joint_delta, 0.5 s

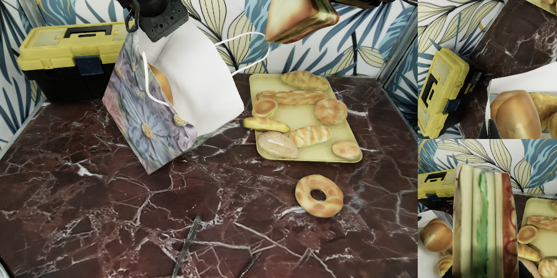R joints 28 80 99 -50 -1 16, 354 -115 396, 74 42 -53, 34 -91 -25, 46. L joints -36 100 116 -66 -24 25, 395 105 324, 70 0 -72, -57 -60 -56, 2. Camera -36 11 511, 67 2 -74, 4 -100 1

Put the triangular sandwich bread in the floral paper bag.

R583499412535366689498 L499492483562450497498
